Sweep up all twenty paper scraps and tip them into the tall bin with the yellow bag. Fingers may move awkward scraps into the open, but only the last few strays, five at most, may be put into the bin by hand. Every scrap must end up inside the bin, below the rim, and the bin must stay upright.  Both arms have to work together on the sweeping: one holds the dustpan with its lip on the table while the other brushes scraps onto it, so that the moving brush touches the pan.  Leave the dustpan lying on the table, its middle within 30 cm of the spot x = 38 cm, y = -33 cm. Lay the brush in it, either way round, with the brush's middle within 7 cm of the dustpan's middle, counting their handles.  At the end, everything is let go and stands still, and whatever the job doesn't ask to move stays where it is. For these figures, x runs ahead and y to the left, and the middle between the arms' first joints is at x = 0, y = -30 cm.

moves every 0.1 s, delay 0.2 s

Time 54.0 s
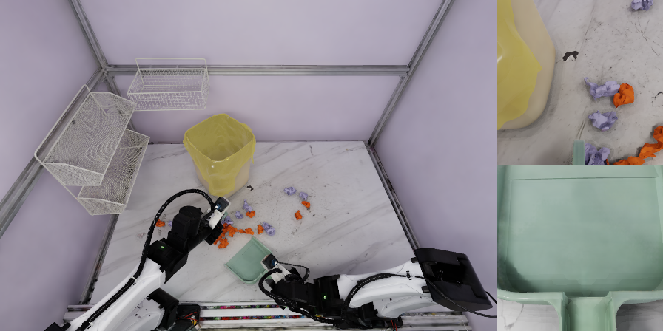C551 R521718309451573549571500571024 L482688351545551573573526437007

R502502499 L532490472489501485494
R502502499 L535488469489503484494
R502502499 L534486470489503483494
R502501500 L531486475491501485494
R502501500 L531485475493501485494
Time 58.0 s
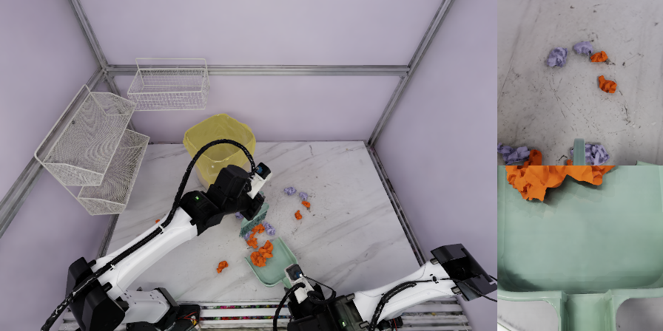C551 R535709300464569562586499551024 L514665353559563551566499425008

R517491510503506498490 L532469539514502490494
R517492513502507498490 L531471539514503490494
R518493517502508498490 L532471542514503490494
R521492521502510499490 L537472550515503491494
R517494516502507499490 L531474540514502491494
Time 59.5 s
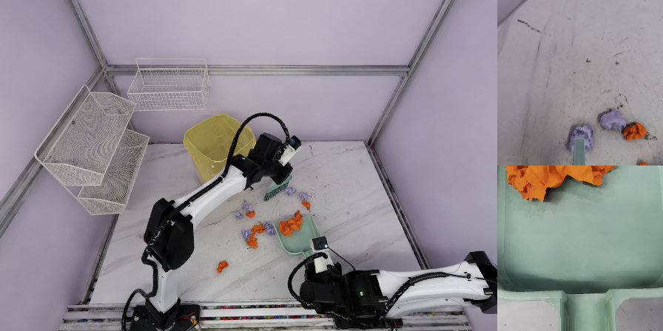C551 R552700318481567572598503522024 L539672388561562550559507419008

R515522509493504496490 L532490542514502492494
R515525508492505497490 L532492541513502492494
R512527506493505498490 L529493538514502491494
R507527503494504499490 L525494533514502491494
R501529499495501499490 L518498524513501491494
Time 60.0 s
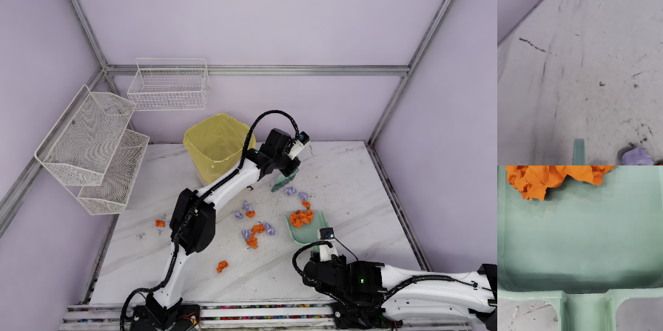C551 R559704325492569572600502509024 L548679401562560551556511418008

R500528498495500500490 L516493521513501489494
R500528497496499499490 L514491518514501488494
R500522497496499500490 L512491516512500489494
R500519497496499500490 L510492514511500491494
R502517497496499499490 L509491512509500492493
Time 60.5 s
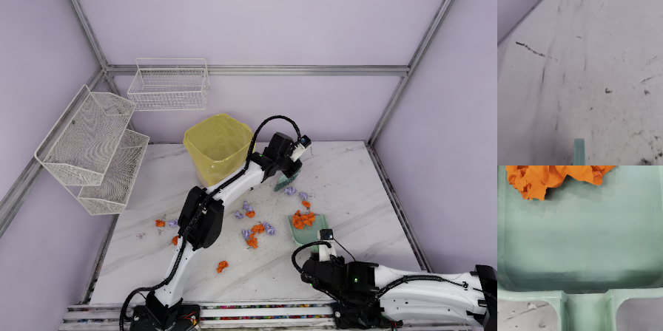C551 R560710326494570571600503506024 L551686405563558551555513418008

R504517496496499498490 L508494511508500493494
R505518496496499497490 L507496511508500493494
R505517495496499496490 L507499510507500494494
R506518495496499496490 L506502509506500495494
R506517495496499496490 L505503508505500495494
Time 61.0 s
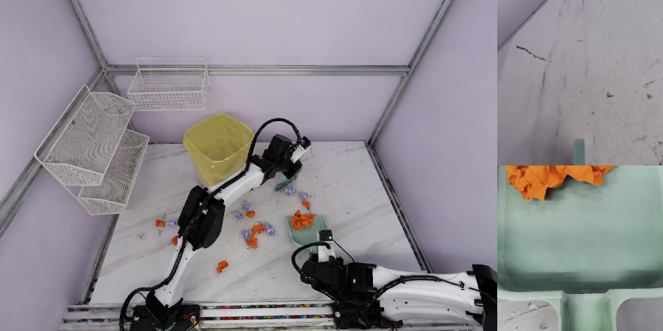C551 R559712326493570571600504506024 L552687405564556552555513418008

R505515495496499497490 L505503508505500495494
R505513496496499498490 L505503508505500496494
R504512496496499498490 L505503507504500496494
R504512496496499498490 L504503507504500496494
R504512496496499498490 L504503507504500496494
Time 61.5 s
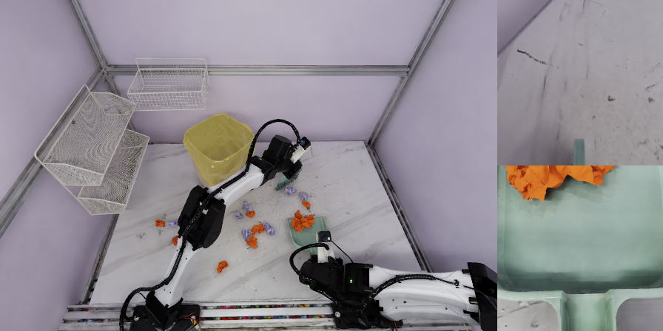C551 R560714326495571570600501506024 L552687406565555553555514418008

R504511496497499498490 L505503507504500496494
R503507497 L504502506504499497494
R501504499 L504502505503499497494
L503502505502499498494
L502502504
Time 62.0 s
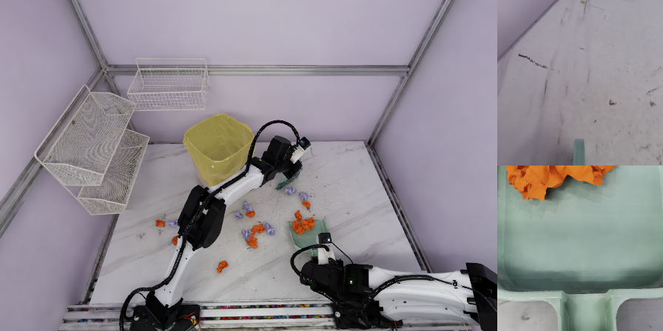C551 R561716325496573568600500506024 L553687406566553554555514418008

L502502503
L501502503
L501502502
L501502502
L500502501
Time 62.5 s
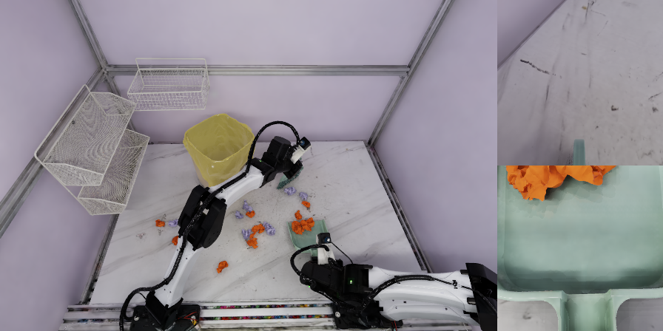C551 R561717325495573568600500507024 L553687407567551555556515418008

hold
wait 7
R500501499495500500490
R500503499489501500490
R499503498490500500490 L507501485500507500494
R495500497493498500490 L514500471500513500494
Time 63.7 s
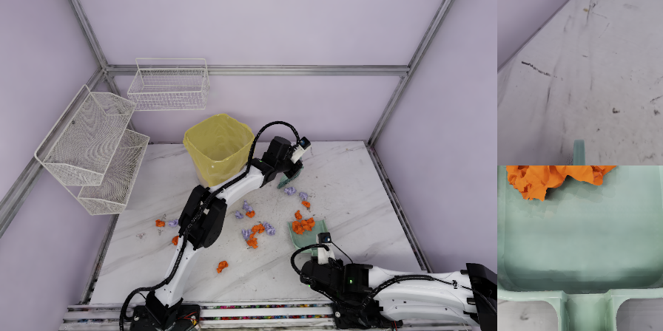C551 R561717325496574567600500506024 L553687408567550555556515419008

R491495497496497502490 L517500464501517500494
R491495497497497502490 L517500452500523501493
R492496497497497502490 L520500441499528501493
R492496497497497501490 L519500443497525500493
R493497497497498501490 L517500436494528500493
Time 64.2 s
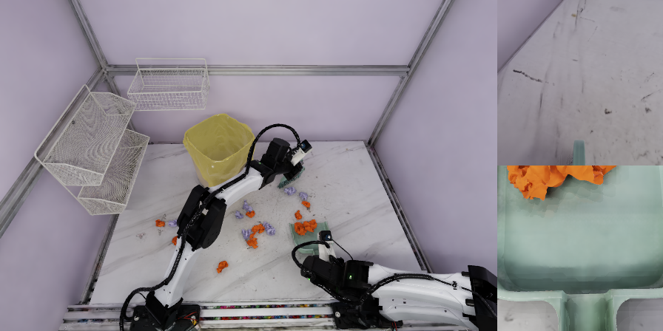C551 R563718325498578563600499504024 L555687404571548551548519415008

R496498498 L515500431492530500494
R498498499 L513500424491527500494
L512500420490524500494
L510500431490518501494
L508497433488516501494
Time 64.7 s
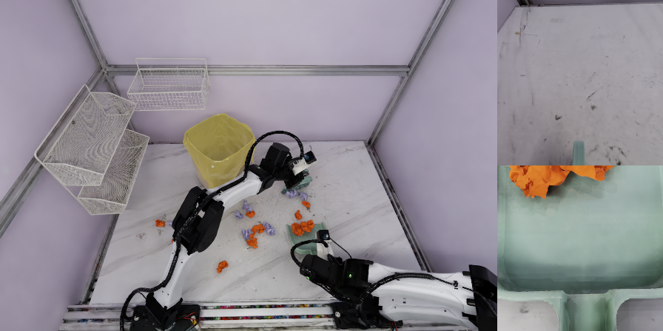C551 R561717324496579561600501506024 L559687391581547533526521406008

L504496435486514500494
L501495444486512500494
L501494445486510501494
L500493447486509501494
L499492445487507500494
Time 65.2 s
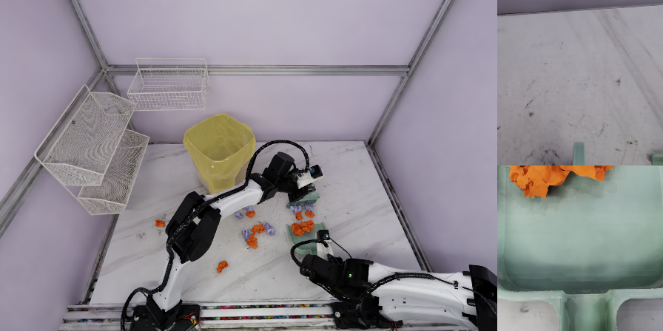C551 R561717324496580560600500506024 L562687375585549520514516402008

L499491443488506500494
L500491446488505500494
L500491451488504499494
L498491458489504499494
L497491463490504499494
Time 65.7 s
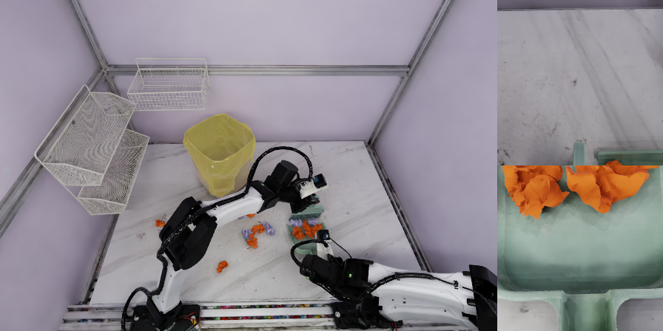C551 R561717324496580560600500506024 L563687362585550512510507401008

L497492464490504500494
L498493463489505500494
L498494462489505500494
L498495462489506500494
L498496462489506500494
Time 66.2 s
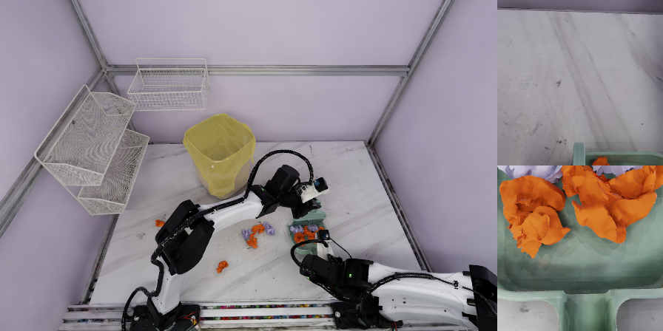C551 R561717324496580560600501506024 L563686358586550511512503401008

L498498464489506501494
L497500466490506501494
L497500469491506501494
L496500470491506502494
L497500470491506502494
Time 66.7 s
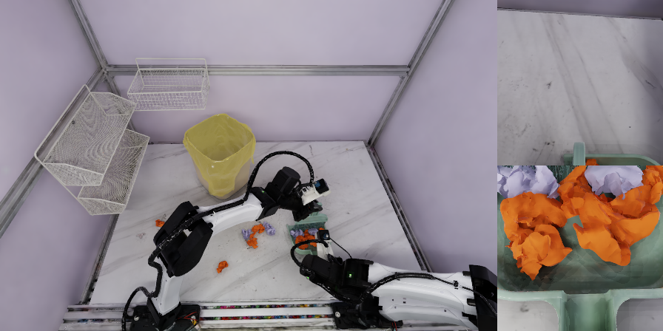C551 R561717324496580560600501506024 L563686355587549510512500401008

L497500470491506502494
L497500470491506502494
L497501474493506502494
L496502483495504502494
L496502492497503501494
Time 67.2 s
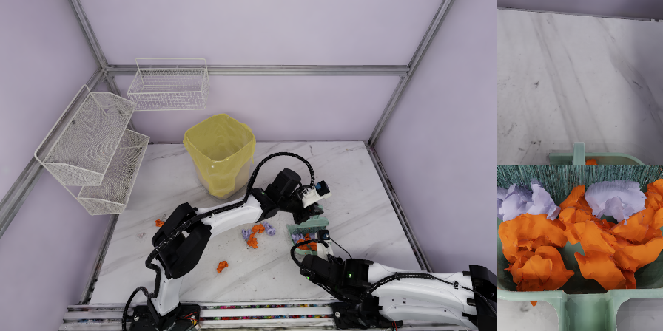C551 R561717324496580560600501506024 L564685351587550506509496401008

L497503495498502501494
L498502496
L498501496
L499501496
L499501496
L499501497
L499501497
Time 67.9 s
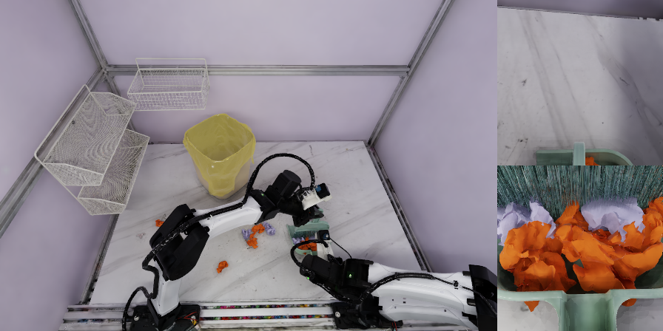C551 R561717324496580560600501506024 L563685349587550504508494400008

L499501497
L500501497
L500501497
L500501497
L500501498
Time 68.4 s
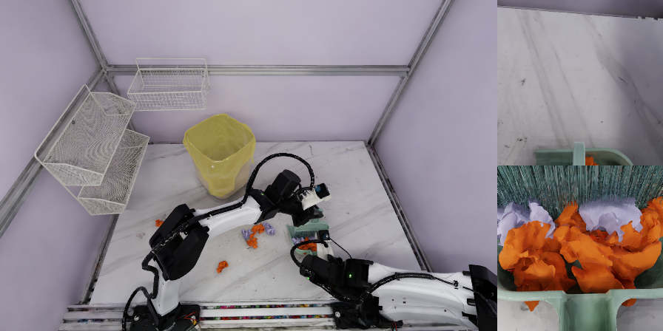C551 R561717324496580560600501506024 L563685349587550503507494400007

L500501498
L500501498
L500501498
L500501498
L500501498
L501501498
L498494500497501502494
L495486502496502504494
L496476513497501503494
R502500501 L500467523500501499494
R505501502 L504462532502500496494
R505500502 L505471528504500495494
R501496504503496499490 L503471536508492495494
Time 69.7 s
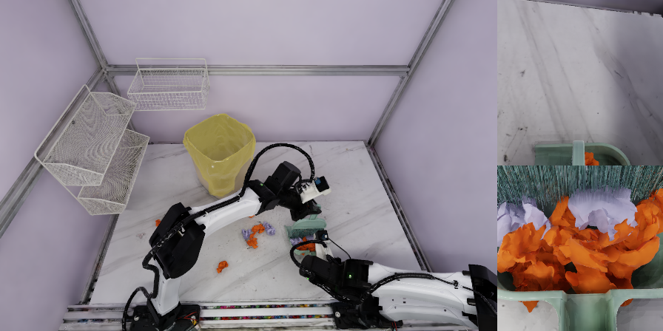C551 R560717324494580560600501508024 L560681350584555498506487401007

R498493504505489498490 L499466548513483494494
R494490508506483499490 L491455555516476495494
R489489512506481502490 L483445558518472495494
R487491511504485503490 L484446556520475495494
R484494506503489504490 L489450551521479494494
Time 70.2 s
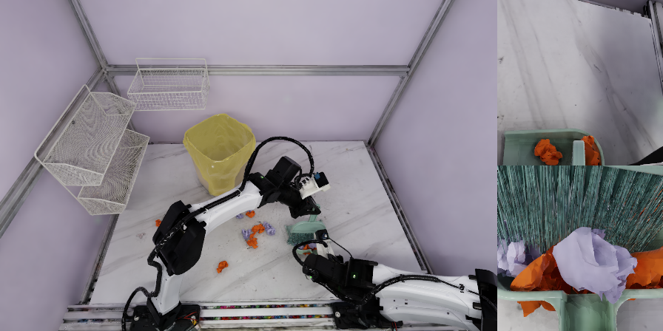C551 R562716325493578562599496516024 L559680349582557492508474404007

R483498501501490504490 L495456548522483494494
R483496507500486506490 L488448549524479494494
R484497506500488507490 L489447549525480493494
R481493512501485508490 L480436549526476493494
R478494507500485507490 L484442547525479493494
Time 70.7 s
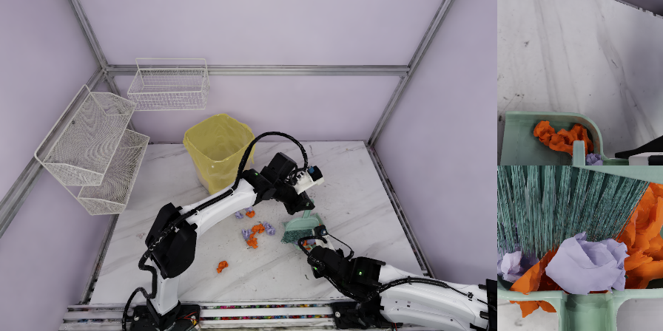C551 R562714329489576564597493524024 L554677352579561500521473406007

R479496506500485507490 L486445547525480493494
R477494511500481508490 L480443547525475493494
R477494508500482508490 L483446548526477493494
R478495504500485508490 L488446548527480492494
R475496497500486508490 L495446550528484491494
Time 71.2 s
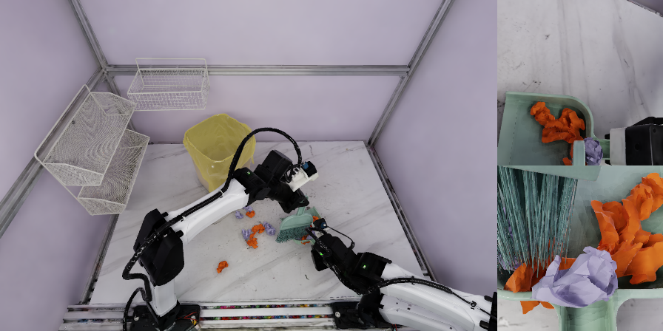C551 R563713335485576564595493531024 L547672352576565509534474410007

R475493506500482508490 L486443549528478492494
R477493506500484508490 L487443548528479492494
R478492505501486509490 L489442548528481491494
R474491500502487509490 L496442548529484490494
R475488510502482509490 L487442545528478492494
